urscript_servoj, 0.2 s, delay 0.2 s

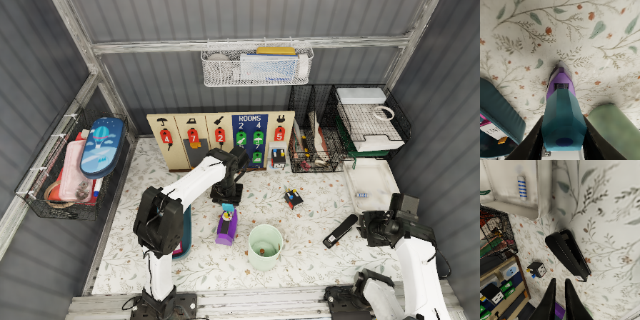R joints -25 47 35 -53 -16 67, 195 -341 119, 47 9 -88, -88 -2 -48, 11. L joints -34 112 94 -72 0 -23, 304 96 111, -2 -1 -100, -20 -98 1, 42. Camera -112 57 900, 61 -1 -79, -4 -100 -2
servoj([-0.4383, 0.8273, 0.6162, -0.9220, -0.2729, 1.1638]) # right
rq_move(223) # right
servoj([-0.5954, 1.9602, 1.6398, -1.2623, -0.0017, -0.3977]) # left
rq_move(137) # left

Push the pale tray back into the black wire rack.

servoj([-0.8297, 0.9240, 0.4032, -0.3813, -0.3888, 0.8869]) # right
rq_move(252) # right
servoj([-0.5954, 1.9602, 1.6392, -1.2615, -0.0017, -0.3988]) # left
rq_move(255) # left
